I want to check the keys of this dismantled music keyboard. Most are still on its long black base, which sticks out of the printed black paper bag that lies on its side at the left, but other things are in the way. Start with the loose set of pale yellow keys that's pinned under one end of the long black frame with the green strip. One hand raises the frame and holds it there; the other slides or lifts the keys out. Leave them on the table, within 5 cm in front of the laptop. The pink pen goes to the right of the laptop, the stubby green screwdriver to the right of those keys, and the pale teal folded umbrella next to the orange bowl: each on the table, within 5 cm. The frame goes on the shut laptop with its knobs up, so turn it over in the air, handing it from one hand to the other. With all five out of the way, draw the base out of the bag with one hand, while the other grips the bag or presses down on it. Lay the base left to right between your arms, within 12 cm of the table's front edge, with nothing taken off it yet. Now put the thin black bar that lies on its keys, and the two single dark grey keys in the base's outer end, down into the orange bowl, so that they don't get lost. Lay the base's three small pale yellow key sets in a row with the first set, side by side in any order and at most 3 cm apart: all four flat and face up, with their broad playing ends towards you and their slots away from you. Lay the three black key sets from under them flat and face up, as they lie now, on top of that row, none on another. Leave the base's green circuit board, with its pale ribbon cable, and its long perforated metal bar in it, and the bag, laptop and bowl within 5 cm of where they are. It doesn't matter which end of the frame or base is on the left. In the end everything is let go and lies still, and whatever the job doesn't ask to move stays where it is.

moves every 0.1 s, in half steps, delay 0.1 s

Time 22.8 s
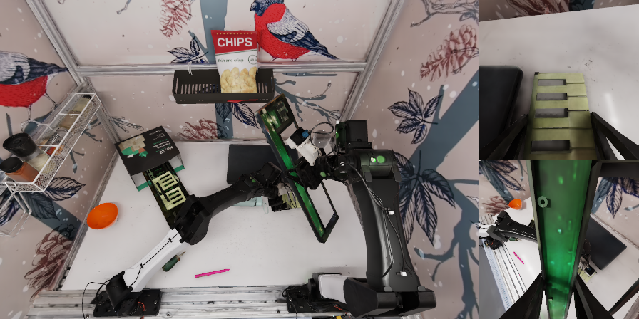C549 R535628353439566544563507577036 L553713381572569511505510401084

L501498498500500500506
L501498498500500500505
L501500496
L501500496
L501500496
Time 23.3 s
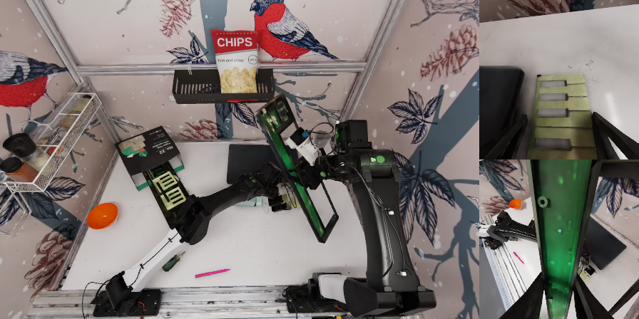C549 R535628353439566544563507577036 L553713381572569511506511401089

L499484496
L500468494
L499440489
L501414485
L496390482494496492500
L489374477487490487500
L482358473481486481500
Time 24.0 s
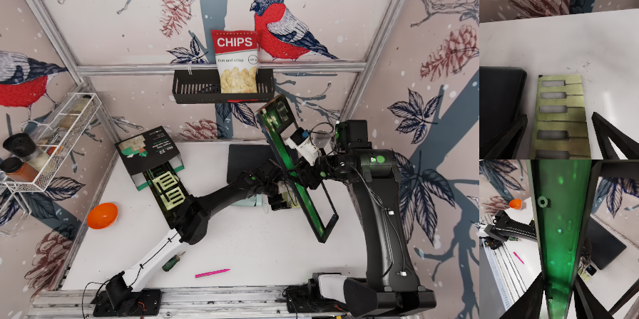C549 R535628353439566544563507577036 L550709379569572510507506400089

L496362482489490477500
L487360487486486472500
L473370491481484468500
L467392491480484472500
R499500502496504513490 L459384503479480468500
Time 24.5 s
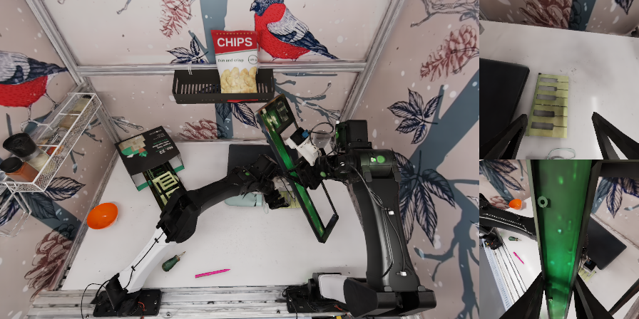C549 R535628353439566544563507577036 L544697375572569508517493402089

R497500501489510526490 L453376508479478463500
R496500501489508528490 L461388502482484466500
R491500501487510534490 L459382503480484464500
R488496504487510540490 L455380502479482461500
R488496504489508534490 L462396494481486468500
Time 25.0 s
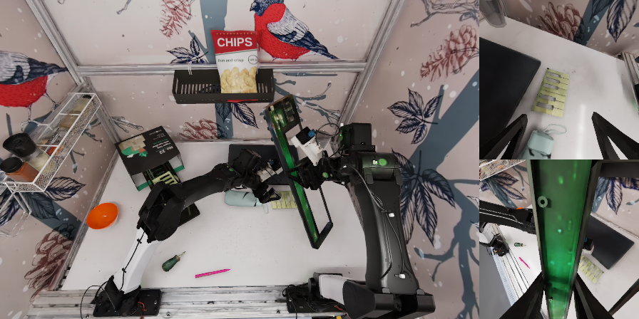C549 R536628353433559545567523570036 L532687377579561509531474409089

R488492504489510539490 L456388498480484466500
R487490506488510542490 L452384499479482463500
R490494505490508537490 L460400493483486469500
R489490507489510539490 L458396499480484466500
R487490508488510542490 L458392501478482465500
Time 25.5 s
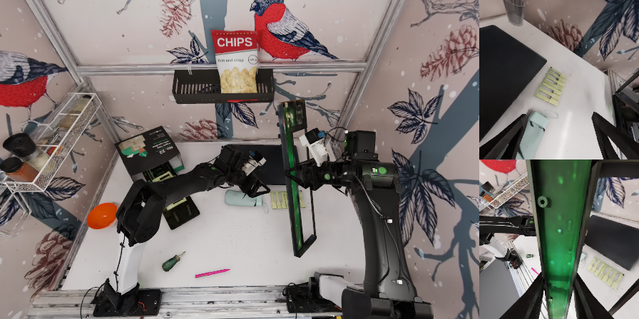C549 R535628353427550547567539563036 L523679378584553512538458417089

R489492509485512550490 L448396497470478463500
R487490513483514551490 L444390502470476463500
R487492521482512553490 L450390504471476461500
R487490527482512553490 L457392503469476460500
R486496535482510553490 L463398503469476460500
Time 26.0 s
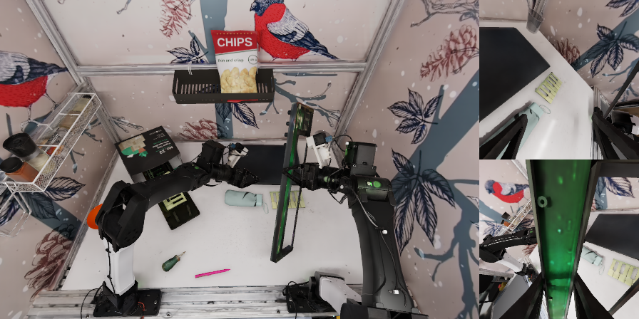C549 R533629355420534550558565548036 L511670381589543517544436437089

R486498542480510552490 L466404501469476460500
R483500551481506551490 L468406502469476460500
R483500558481506551490 L470406503469476460500
R475506568482502549490 L472408501471476461500
R472516577480500548490 L475410498471476461500
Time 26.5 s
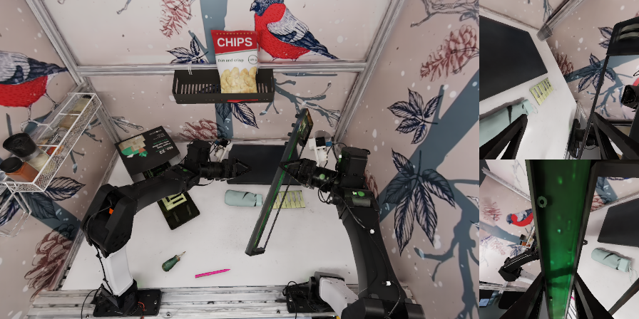C549 R531634363416518551537588530036 L505664383591533525541416463089

R471522585479496544490 L480418497472476463500
R474520584482496540490 L484422499475476466500
R479508569492496531490 L487428500482478471500
R479510563495494528490 L487430500482478471500
R477512564495494528490 L488432498482478471500
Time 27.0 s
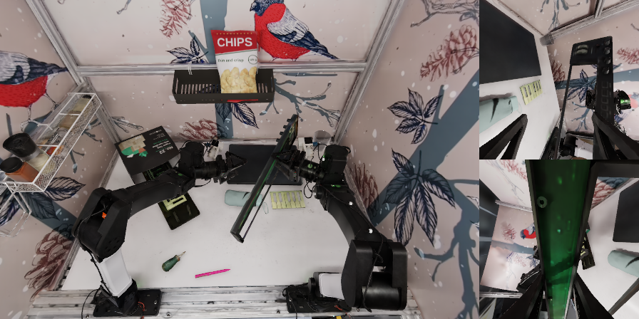C549 R526642380412506547513598512036 L502660384590526534531406489089

R476516559494494525490 L491434495484480473500
R477520564491494527490 L491434495484480473500
R477508562496494526490 L491434495486480472500
R479500563501494523490 L492436491485480474500
R485488544505498516490 L495440490492486478500
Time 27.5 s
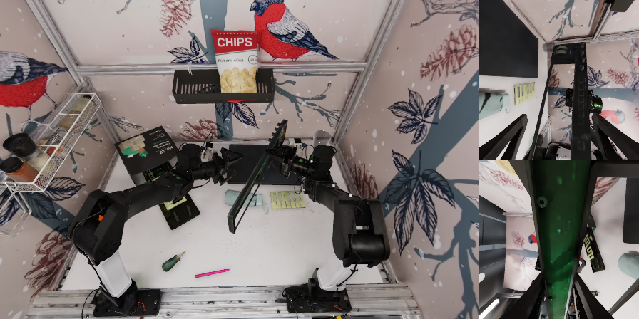C549 R522652392409499542498600498036 L500658385588523542522403507089

R489484534506498515490 L497440491499492483500
R488486530506500515490 L497444491505496485500
R488496536504500514490 L497446489508498488500
R489506532500500513490 L498448487509500491500
R492504529501502511490 L499448485509500491500
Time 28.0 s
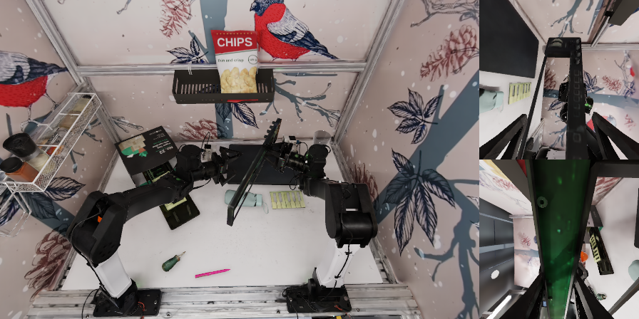C549 R520652396408494539491600495036 L500657386587522544519402511089

R494498525503504509490 L498454487509500492500
R492496523506504508490 L501470492506500494500
R492498525504504508490 L501490496
R493502527501504509490 L500506500
R496502524502504507490 L500510500
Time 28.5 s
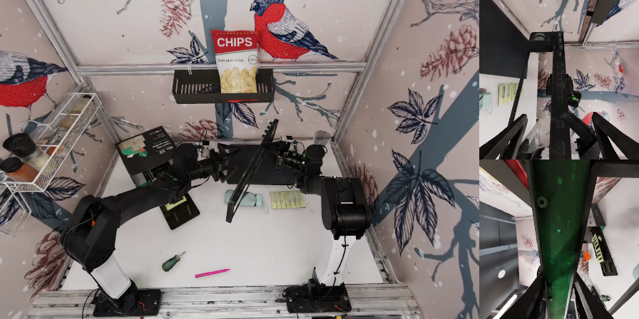C549 R519653399408491538488599493036 L500650384588516545515401506089

R498502518504506506490 L500508500
R499498515505506504490 L500506500
R498496512505506504490 L502506501
R500498513505506504490 L502504501
R500498513505506504490 L502504501
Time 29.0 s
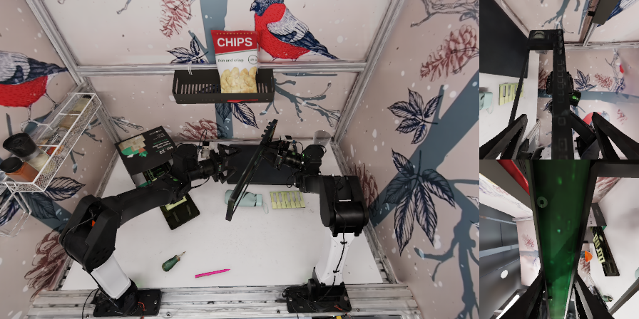C549 R519653400408490537486599492036 L500650384588516545515401506089

R500500513505506504490 L499504502
R501498511503506503490 L499504502
R502498507502506501490 L499504502
R503496505
L499504502
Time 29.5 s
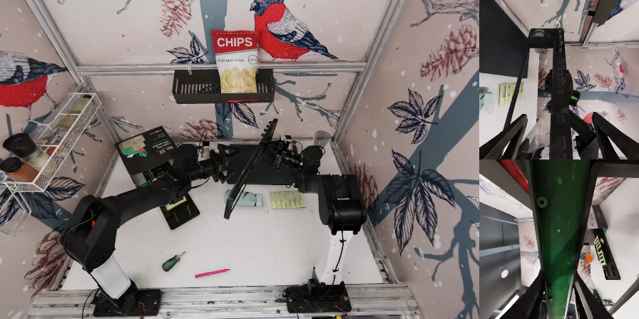C549 R519653401409488539485599494036 L500650384588516545515401506089

L499504502
L499504502
L499504502
L499504502
L499504502
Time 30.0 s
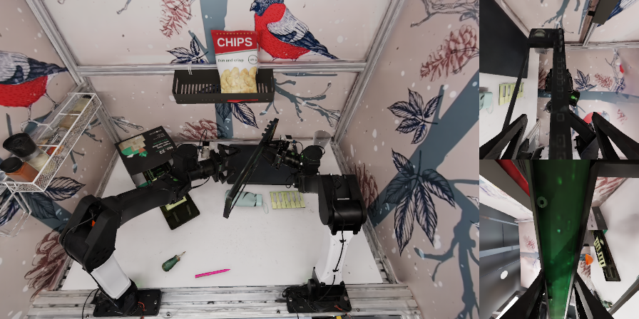C549 R519654402409489540485599494036 L500650384588516545515401506089

R499496497
R499494497
R499494496
R499494496
R499494496
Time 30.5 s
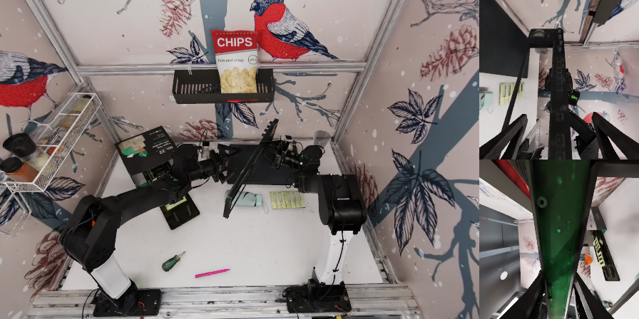C549 R519654402409489540485599494036 L500651384588516545515401507089

R499494496 L524504510
R499494496 L543506516
R499494497 L554502520
R499496497 L552494515
L532484511
L525482508
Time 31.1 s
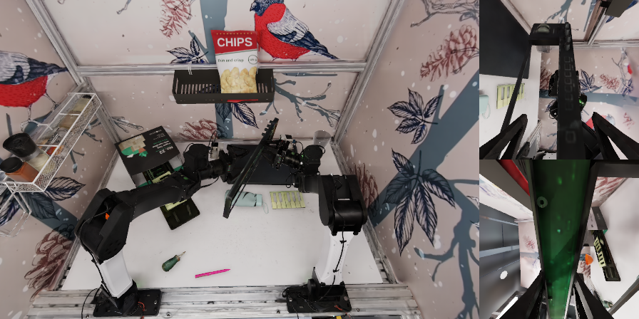C549 R519653402409489540485599495036 L508655387588518544517402507089

L522484505
L524486504
L525488502
L523486501
L523486501
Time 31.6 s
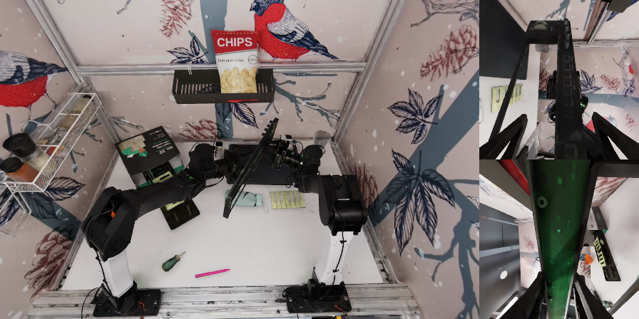C549 R519653402409489540485599495036 L512655387588518544517402507089

L518486502
L515486501
L512486502
L510486501501500496460
L508484501501500496460
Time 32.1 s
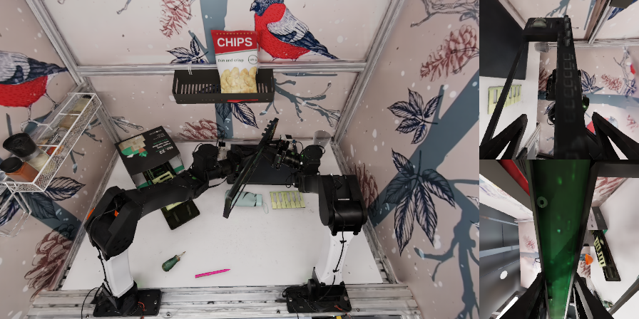C549 R519653402409489540486599495036 L514654387588518545516402507060

L506486500501500496460
L504494499500500500471
L503502499497500501480
L503506499497500501484
L503506499497500501484
